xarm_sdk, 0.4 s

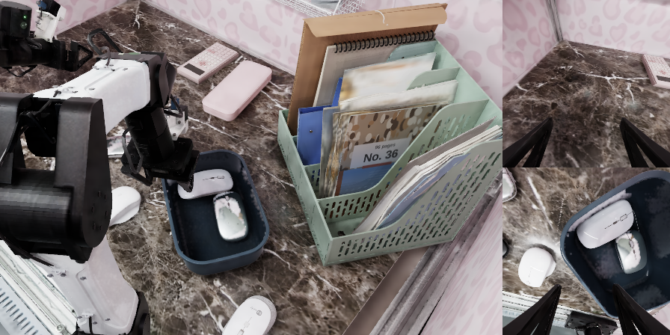R 241 -151 99, 9 -2 -100, 46 -89 6, 68. L 389 354 76, 86 17 -48, 23 -97 7, 89. Camera -39 -567 691, 51 41 -75, 64 -77 1
right.set_servo_cartesian([240.8, -151.4, 98.7, 176.6, -4.1, 27.5])
right.set_gripper_position(647)
left.set_servo_cartesian([389.1, 353.9, 75.5, 172.3, -60.8, 20.2])
left.set_gripper_position(850)

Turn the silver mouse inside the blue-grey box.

right.set_servo_cartesian([259.9, -199.0, 99.7, 172.2, -5.8, 43.3])
right.set_gripper_position(645)
left.set_servo_cartesian([389.2, 354.1, 75.8, 172.3, -60.9, 20.3])
